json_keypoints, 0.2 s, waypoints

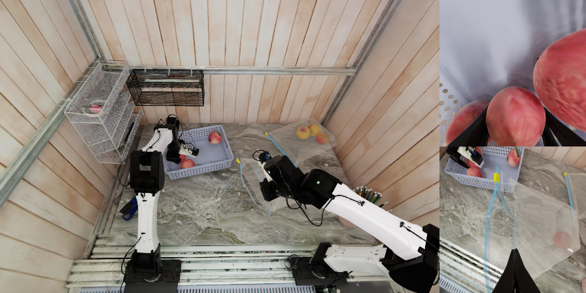R 234 -105 235, 53 23 -82, 41 -91 1, 1. L 509 264 40, 19 -6 -98, -97 16 -20, 67. Camera -117 72 882, 63 -2 -77, -2 -100 1
{"right": {"points": [170.0, -132.8, 332.7, 229.2, -95.1, 234.8, 237.9, -114.2, 235.0]}, "left": {"points": [486.0, 271.8, 157.9, 466.4, 271.3, 31.7, 551.1, 257.6, 48.9]}}

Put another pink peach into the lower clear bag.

{"right": {"points": [169.9, -133.0, 332.6, 229.4, -95.6, 234.8, 237.7, -113.8, 235.0]}, "left": {"points": [474.3, 274.6, 231.5, 464.6, 251.7, 107.0, 544.5, 246.6, 129.4]}}
